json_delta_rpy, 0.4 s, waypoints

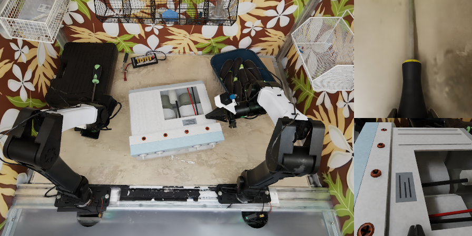R 245 -171 180, -2 93 -37, 100 3 3, 0. L 276 341 22, 17 62 -77, 99 -11 13, 28. Camera -113 -36 834, 48 -2 -88, -2 -100 1

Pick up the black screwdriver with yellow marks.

{"right": {"position": {"x": -6.3, "y": -4.7, "z": -17.3}, "rotation": {"roll": -3.8, "pitch": 1.6, "yaw": 1.0}}, "left": {"position": {"x": 7.3, "y": 4.8, "z": -1.4}, "rotation": {"roll": 2.5, "pitch": -1.9, "yaw": -0.3}, "grip": 0.00}}
